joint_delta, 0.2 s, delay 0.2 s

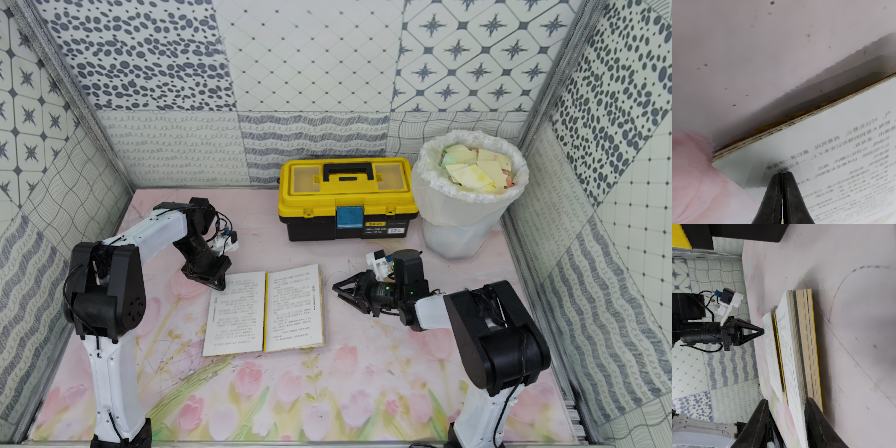R joints 15 103 40 26 -49 59, 347 -76 73, 31 87 -39, -11 -37 -92, 26. L joints -8 124 95 -65 12 14, 389 223 26, -12 -20 -97, -34 -91 23, 0. Camera -111 -64 884, 63 0 -78, 0 -100 0

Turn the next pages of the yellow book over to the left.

R509525482557465522499 L494517495507499499500
